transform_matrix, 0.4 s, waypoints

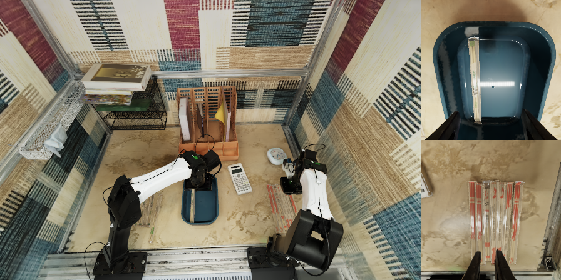R 233 -398 127, 15 1 -99, 0 -100 -1, 18. L 265 -11 115, 10 0 -99, -1 -100 -1, 69. Camera -112 -59 915, 63 -1 -77, -3 -100 -1
right matrix: 0.988 0.001 0.153 0.233 0.000 -1.000 0.009 -0.398 0.153 -0.008 -0.988 0.127; gripper: 0.018
left matrix: 0.995 -0.015 0.100 0.265 -0.015 -1.000 0.004 -0.011 0.100 -0.005 -0.995 0.115; gripper: 0.069

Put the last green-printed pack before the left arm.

right matrix: 0.988 0.001 0.154 0.233 0.000 -1.000 0.007 -0.398 0.154 -0.007 -0.988 0.128
left matrix: 0.990 -0.021 0.139 0.244 -0.022 -1.000 0.009 0.015 0.139 -0.012 -0.990 0.100; gripper: 0.018
